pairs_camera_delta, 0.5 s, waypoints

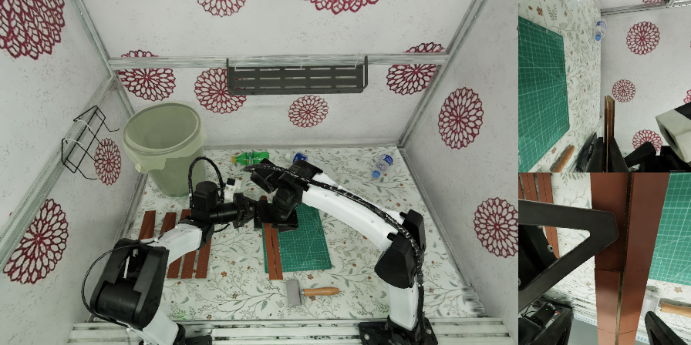R 28 158 763, -25 62 74, 96 11 24, 70. L 8 105 818, 92 -11 37, 22 -63 -75, 4. Camera 878, -2 -64 -77

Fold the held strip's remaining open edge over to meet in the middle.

R: position x=+6 y=+9 z=+10 rotation rx=-0.4 ry=+0.8 rz=-0.5 grip=+1 | L: position x=-1 y=+6 z=+3 rotation rx=-0.6 ry=-1.3 rz=+0.4 grip=-4
